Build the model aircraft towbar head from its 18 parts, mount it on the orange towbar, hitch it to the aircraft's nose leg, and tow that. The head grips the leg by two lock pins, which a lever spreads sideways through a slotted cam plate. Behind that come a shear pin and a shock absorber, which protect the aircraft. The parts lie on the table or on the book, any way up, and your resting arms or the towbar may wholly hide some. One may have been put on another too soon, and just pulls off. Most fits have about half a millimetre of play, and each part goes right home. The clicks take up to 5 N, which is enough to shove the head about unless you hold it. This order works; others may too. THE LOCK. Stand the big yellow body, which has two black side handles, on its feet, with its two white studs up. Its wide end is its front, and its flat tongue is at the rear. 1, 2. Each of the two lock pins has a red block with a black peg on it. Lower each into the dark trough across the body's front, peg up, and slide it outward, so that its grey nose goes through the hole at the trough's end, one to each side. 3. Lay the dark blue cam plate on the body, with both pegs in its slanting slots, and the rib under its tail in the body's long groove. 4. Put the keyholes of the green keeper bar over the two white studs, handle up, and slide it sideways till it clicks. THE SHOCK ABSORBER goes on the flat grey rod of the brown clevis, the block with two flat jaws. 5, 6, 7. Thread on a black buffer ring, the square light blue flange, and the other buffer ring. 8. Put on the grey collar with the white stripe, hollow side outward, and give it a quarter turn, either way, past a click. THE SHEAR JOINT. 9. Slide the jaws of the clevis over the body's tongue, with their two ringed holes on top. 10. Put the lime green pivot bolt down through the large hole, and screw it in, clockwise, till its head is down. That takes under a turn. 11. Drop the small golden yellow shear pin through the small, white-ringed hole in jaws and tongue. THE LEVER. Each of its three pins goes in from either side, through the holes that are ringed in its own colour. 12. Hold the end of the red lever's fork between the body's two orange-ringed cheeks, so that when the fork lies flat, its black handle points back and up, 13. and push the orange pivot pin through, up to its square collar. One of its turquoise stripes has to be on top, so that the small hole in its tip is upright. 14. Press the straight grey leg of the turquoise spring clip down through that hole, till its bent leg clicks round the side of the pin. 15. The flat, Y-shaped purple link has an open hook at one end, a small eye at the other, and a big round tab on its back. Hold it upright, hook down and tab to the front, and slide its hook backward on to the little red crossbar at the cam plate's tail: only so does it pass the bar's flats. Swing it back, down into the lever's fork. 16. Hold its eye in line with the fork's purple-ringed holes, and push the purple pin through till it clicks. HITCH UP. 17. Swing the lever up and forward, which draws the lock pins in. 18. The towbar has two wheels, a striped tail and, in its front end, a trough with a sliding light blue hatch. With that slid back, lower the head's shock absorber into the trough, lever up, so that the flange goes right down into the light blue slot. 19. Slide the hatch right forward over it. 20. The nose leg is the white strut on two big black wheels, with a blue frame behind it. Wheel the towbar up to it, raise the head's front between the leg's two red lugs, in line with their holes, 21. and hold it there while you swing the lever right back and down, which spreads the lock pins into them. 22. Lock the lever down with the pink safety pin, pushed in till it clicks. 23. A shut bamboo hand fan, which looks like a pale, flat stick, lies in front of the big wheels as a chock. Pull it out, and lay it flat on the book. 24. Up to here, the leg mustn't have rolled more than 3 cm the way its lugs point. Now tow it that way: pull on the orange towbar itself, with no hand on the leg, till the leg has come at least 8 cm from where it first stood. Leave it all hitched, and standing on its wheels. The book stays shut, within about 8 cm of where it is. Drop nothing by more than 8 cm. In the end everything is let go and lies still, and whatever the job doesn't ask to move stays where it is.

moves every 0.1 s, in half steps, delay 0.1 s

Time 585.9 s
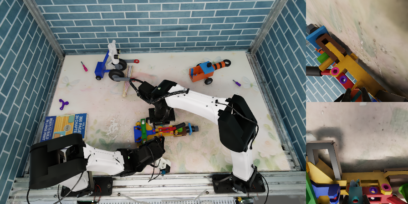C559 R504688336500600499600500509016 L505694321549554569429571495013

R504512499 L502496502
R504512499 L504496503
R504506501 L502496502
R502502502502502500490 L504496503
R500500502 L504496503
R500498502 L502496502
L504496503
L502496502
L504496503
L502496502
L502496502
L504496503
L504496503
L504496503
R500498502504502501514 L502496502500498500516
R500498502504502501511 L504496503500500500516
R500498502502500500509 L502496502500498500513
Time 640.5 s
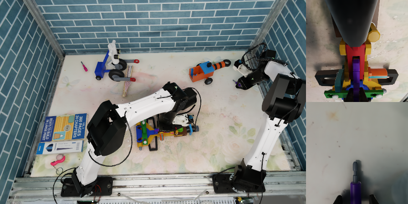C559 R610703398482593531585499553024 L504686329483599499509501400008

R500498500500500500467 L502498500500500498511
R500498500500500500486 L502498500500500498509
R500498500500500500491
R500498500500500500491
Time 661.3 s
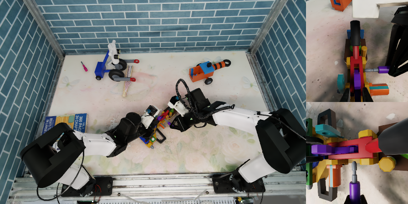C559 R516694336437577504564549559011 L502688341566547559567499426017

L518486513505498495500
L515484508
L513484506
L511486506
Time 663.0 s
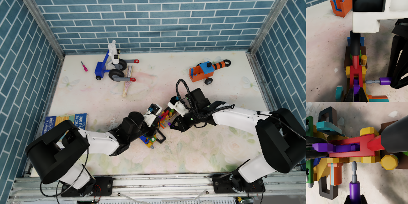C559 R516694335436577503563550559011 L504686342566544561568500427007

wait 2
L498500498503502496494
R499500504 L498498498505502493494
R499498504 L496498497510502489494
R497498506 L495496495512500486494
R497500504 L495494495514500486494
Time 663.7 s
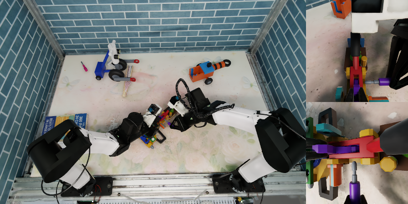C559 R515693336436577504563550559011 L504686342567540562568500427007

R498500502 L493494495514500486494
L495496495510502489494
L495496495507502493494
L497498495
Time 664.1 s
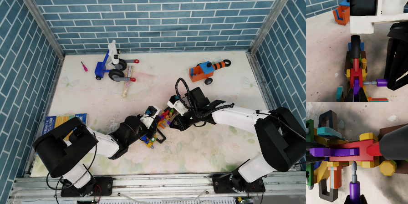C559 R515693337436577504563550559011 L504685342569534564568500427007

L495500495
L495500495
L496500497
hold
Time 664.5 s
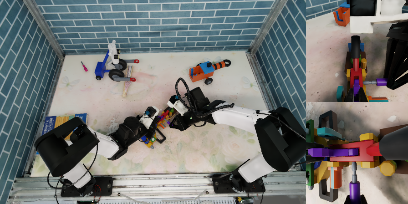C559 R515693337436577504563550559011 L503685342569532565568500427007

hold
hold
hold
hold
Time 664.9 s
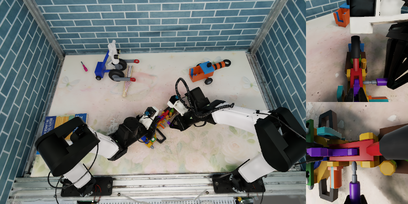C559 R515693336436577503564550559011 L503685342569532565568501427007

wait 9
R500502502
R497502504
R497502504
R495500505
R495500505
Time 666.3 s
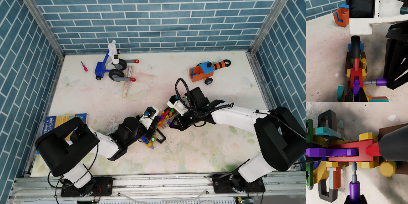C559 R515694337437577503564550559011 L503685342570532564568500427007

R495500505
R497502506
R497500506
R495500507
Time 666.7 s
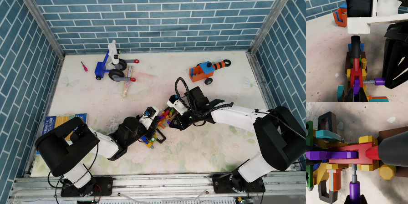C559 R515693337437577503564550559011 L503685342570532564568500426007

R495500507
R495500509
R495502509
R494502511
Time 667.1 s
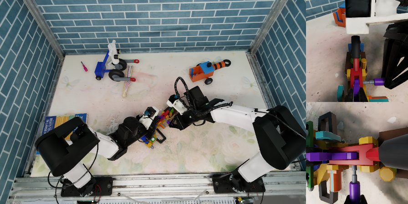C559 R514693338437577503564550559011 L503685342570532564568500426007

R495502509
R495502509
R497502508
R497502508
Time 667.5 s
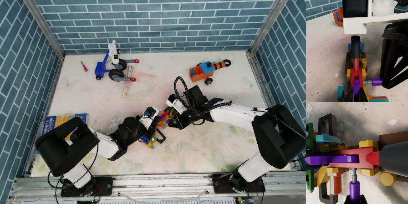C559 R514693338436577502563550559011 L503685342570532564568500427007

R497502508
R497502508
R497502508
R497502506
R499502506
R499500504
R499500504
R499500504
R499500504
R499500504
R499500504
hold
R494496511506500503491 L507502491498504500493
R487492518509500505491 L514504484498510498493
R480486529515502508491 L519502476496514497493
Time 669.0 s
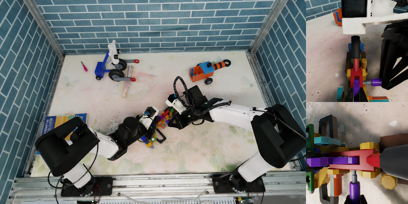C559 R513693338436577503563550559011 L503685342570532564568500426007

R474480539521502511491 L524502471496518497493
R471472546524502514491 L529502464494520497493
R471464548524502514491 L534502458495524495493
R472464544522502513491 L532502460495524495493
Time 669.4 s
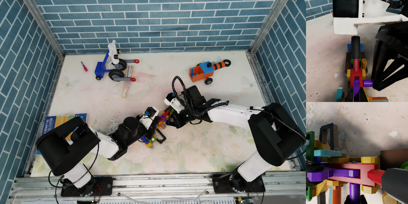C559 R511694341435576506563549560011 L503685342570532564567500426007

R471464546522502513491 L532502460495522495493
R473464547522502513491 L532502460495522495493
R473464549524502514491 L532502460495524495493
R479472537519500511491 L525502467494518497493
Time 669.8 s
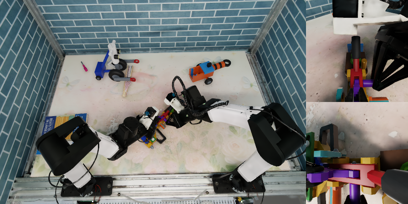C559 R511694341435576506563550559011 L503685342570532564567500426007

R484478530515500508491 L522502473496514497493
R486482524511500506491 L517502478496512497493
R489486519509500505491 L515502482496510499494
R490488517507500505491 L515502482498510500494
R492492513506500503491 L510502487498506500494
R493494509504500503491 L507502491
R495498503502500500491 L503502494498502500494
R498502500498498500491 L500502498500500502494
R498502500
R498500500
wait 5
R500502500500498500515 L500502498500500500514
R498500500500498500515 L500502498500500500510
R498500498500498500513 L500502500500500500507
R499494492 L495496507
R499492492 L495496509
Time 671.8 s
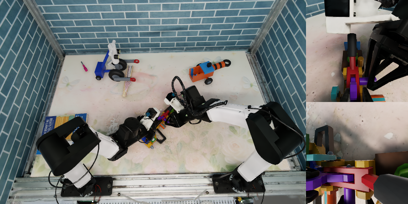C559 R511695342436576508564548559024 L504686341571533562566500425016

R499492490 L495496507
R499494490 L495496507
R500496488 L497496506
R499496490 L497496506
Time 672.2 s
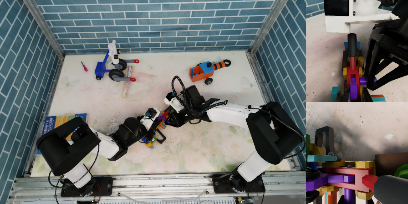C559 R511695342436576507564548559024 L504686341571533562566500425016

R511482493 L490480499
R523470497500502502500 L485466492
R539458497 L477446489
R550454501 L473434488
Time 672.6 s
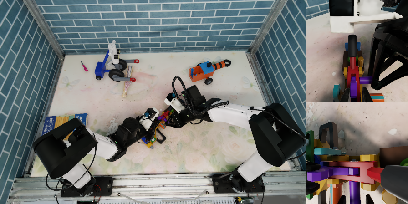C559 R514690341435575507564550559024 L503679339572529563566500425016

R566462503502504502500 L464454509490490511500
R576470505501506504500 L455482530479484523500
R563484515502514512500 L445508549467478532500
R546496521503520519500 L434520551460474537500
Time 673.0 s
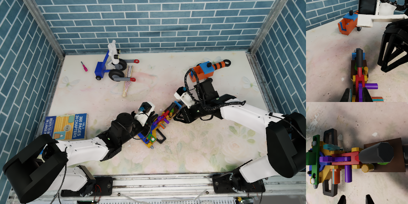C559 R523683344433573513565550557024 L498672344567534566571500429016

R527508520505522525500 L420528539456474538500
R516502532510526532500 L409528528454474538500
R511486540515528536500 L401520514455474536500
R510474546519530539500 L396512504453474534500
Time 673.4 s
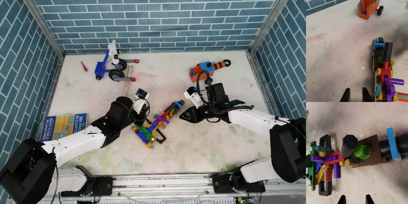C559 R528686347427564523566558548024 L485674352548559565581499442016

R508466544519530539500 L395504487453474532500
R511462540520528541500 L392496475453476530500
R508464531518520533500 L418498468464482523500
R506460527518518531500 L419492458465484521500
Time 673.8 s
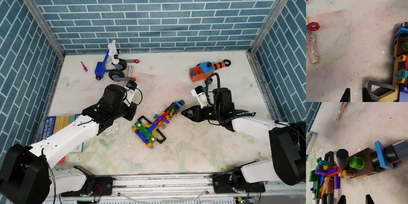C559 R530684350422551535562565544024 L473673353534573559587499452016

R505456523518518533500 L418488452463482521500
R508464517516516529500 L423480461467482518500
R502464512514516528500 L426472455469484516500
R494460513516514527500 L431476448472486514500
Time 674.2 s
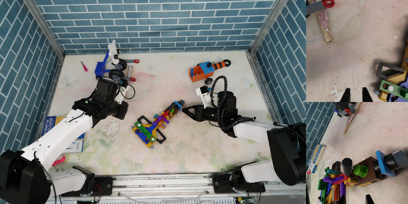C559 R530681352419540543557570543024 L463672349524584549591498459016

R491464509514512526500 L435476446472486514500
R491470509513512522500 L444474450476488513500
R493480507510510518500 L459478460482492510500
R489488509507508511500 L463480462485492508500
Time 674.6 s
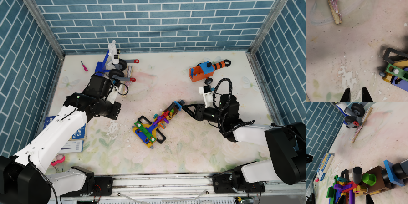C559 R528676352416528547550574545024 L455670344517590540594498465016

R488494510505508509500 L467480465487494506500
R487500508503508506500 L468476471489494507500
R488502510503510505500 L471474474491494505500
R490500511503510505500 L475476474493494505500
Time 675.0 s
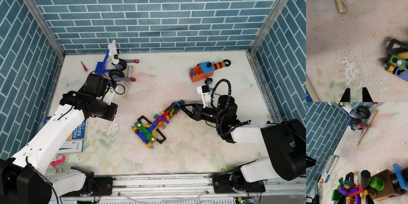C559 R525675352415525547547575546024 L452669341514592535595498468016

R492500511504510503500 L475476474493496505500
R492502511504510503500 L475476474493496505500
R496502512504510503500 L477476479495496505500
R501502510504510503500 L482478481
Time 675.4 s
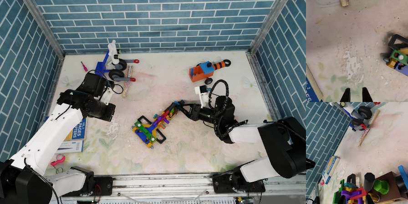C559 R523675352415524547547575546024 L451668339513594533595498469016

R505502511504510503500 L486480484
R505502509502508502500 L488480488
R505504507502508500500 L487480490
R505506507502508500500 L487480490
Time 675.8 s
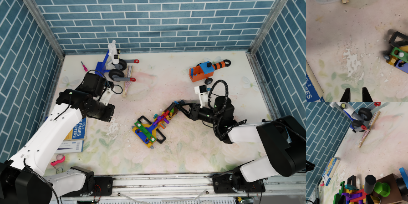C559 R524674353416523549547575546025 L450667338512594532595498469016

R503506505502506500500 L489484492
R504506503 L491492495
L495500495
L498502498
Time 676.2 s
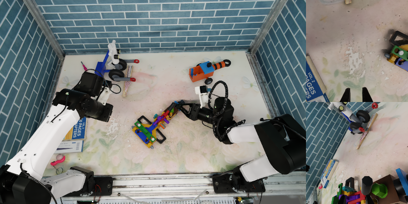C559 R524675354417523551548575545025 L449666337511594533595500470016

hold
hold
hold
R487514506498500500515
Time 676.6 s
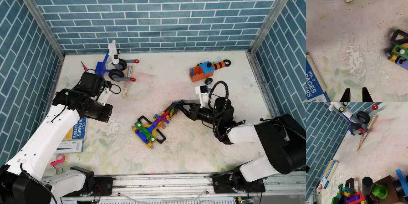C559 R524675354417522551548575545025 L449666337510594532595500470016

R478524513498500500515
R473528518498500500508
R479512523
R480492527510502503500
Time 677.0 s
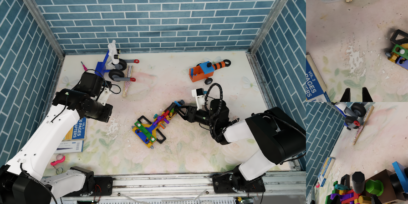C559 R521683354417527549550576541039 L449666337510594532595500470016

R480486526512502504500
R481490524510502503500
R483494522508502503500
R485494522506502503500
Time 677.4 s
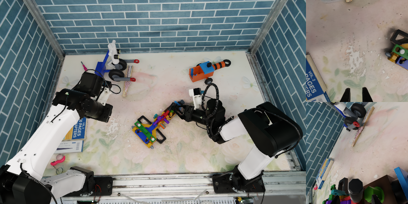C559 R519683356417525550549576543039 L449666337510594532595500470016

R483494522506502503500
R485492520506500503500
R488490516506500503500
R492490513
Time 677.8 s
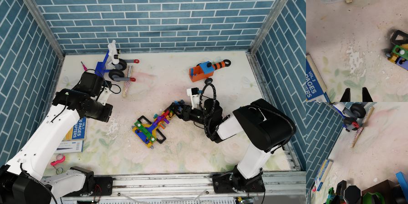C559 R517685357418525551549576543039 L449666337511594533595500470016

R494488511
R495488509
R495490509
R495490509
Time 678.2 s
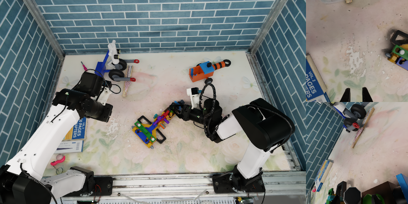C559 R517684357417524551549576543039 L449666337511594533595500470016

R495492507
R497494506
hold
hold
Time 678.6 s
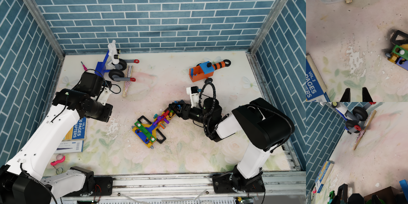C559 R516683358417523551548575545039 L449666337511594533595500470016

hold
hold
R500502500500500500468
R500502500500500500468
R500502500500500500484
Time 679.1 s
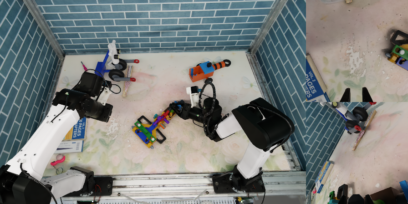C559 R516683359417523551549575545016 L449666337511594533595500470016

R500500500500500500492
R500500500500500500492
R500500498500500500492
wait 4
R498494498505500493490
R497486495512500488490
R493480493517500482490
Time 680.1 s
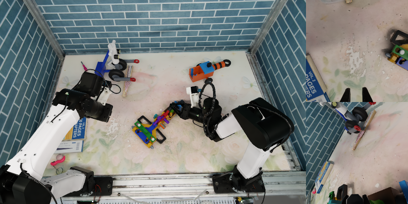C559 R516683358418523552549574545016 L449666337511594533595500470016

R493478491521500477490
R490472488528500470490
R486466486533500464490
R482464483536502461490
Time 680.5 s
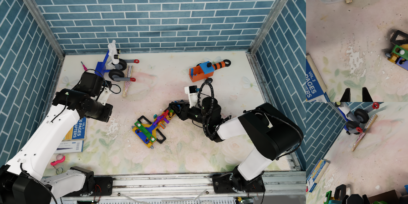C559 R515679357421527555558562553016 L449666337511594533595500470016

R480466483536502459490
R478468481536500459490
R476470481536500457490
R477472479536500457490
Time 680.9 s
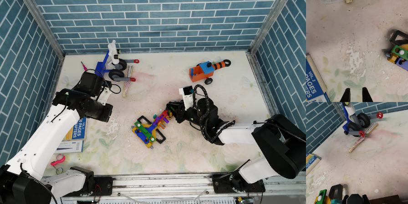C559 R511674354427531561568538562016 L449666337511594533595500470016

R475474478536502457490
R475478476536502457490
R475480476536502457490
R475484476534502456490
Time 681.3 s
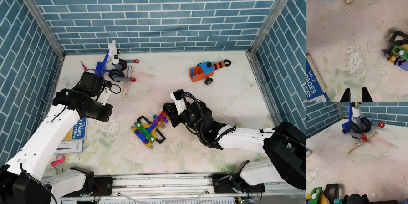C559 R506669349435533568574507567017 L449666337511594533595500470016

R475486474534502456490
R475490474534502456490
R475492474534502456490
R473496474534502458490
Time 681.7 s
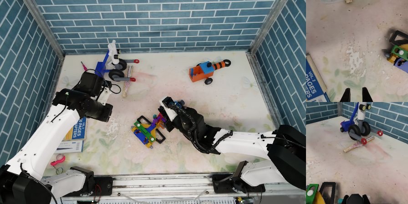C559 R502668345441532574573483566017 L449666337511594533595500470016

R473498474534504456490
R473502474536504457490
R473504474536502457490
R473506474536502459490
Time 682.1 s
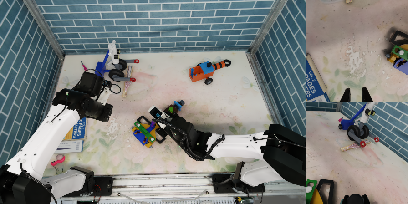C559 R496668340449529581566453559017 L449666337511594533595500470016

R475510474536502459490
R475512476536502459490
R475516476534502458490
R484512486525502469490
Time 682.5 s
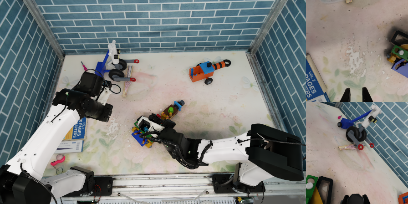C559 R491669336454524586555432548017 L449666337511594533595500470016

R488512486522502471490
R490512486522502473490
R488514486522502473490
R493510491517502480490
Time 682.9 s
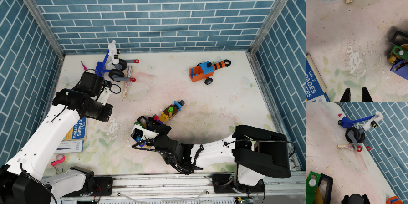C559 R489671333456520588547422541017 L449666337511594533595500470016

R495510493513502482490
R495510493513502482490
R493512493515502480490
R493512493517502480490
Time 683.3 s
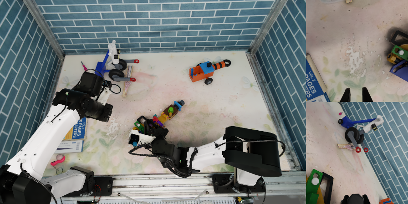C559 R487673332458517589539415535017 L449666337511594533595500470016

R495512493515502482490
R498508498510502487490
R500504500505502491490
R502502502503502494490
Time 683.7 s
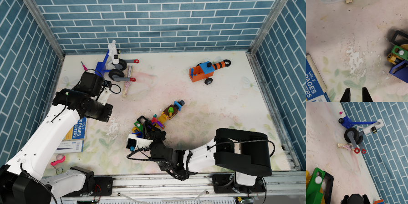C559 R486674331458515590535412531017 L449666337511594533595500470016

hold
R504502503
R504502503
R504500503
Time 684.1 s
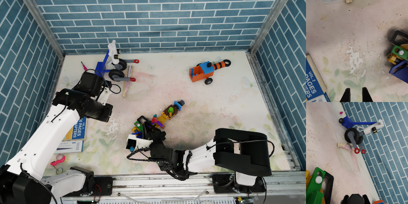C559 R486674331458515590534411531017 L449666337511594533595500470016

R504500503
R504500503
R504500503
R504500503
R504500503
R504500503
R504500503
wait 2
R502500502500502498539
R502500500500502498539
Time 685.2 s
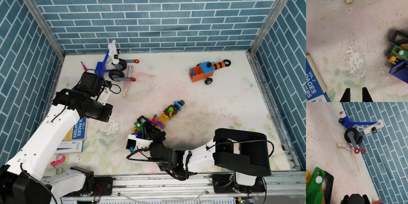C559 R487674331460515591533410529040 L449666337511594533595500470016

R500502500500500500527
R494502497
R492502497
R491502495498494502500
